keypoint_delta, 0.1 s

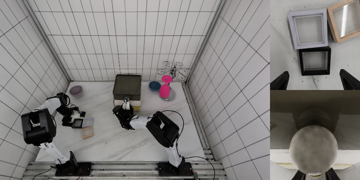R -58 795 523, 4 41 91, 100 0 -5, 35. L -435 841 426, 17 99 0, -3 0 -100, 91. Camera 902, 0 76 65, 100 0 0

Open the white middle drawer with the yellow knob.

R499500500523500499481500501 L499517503500503499498498508
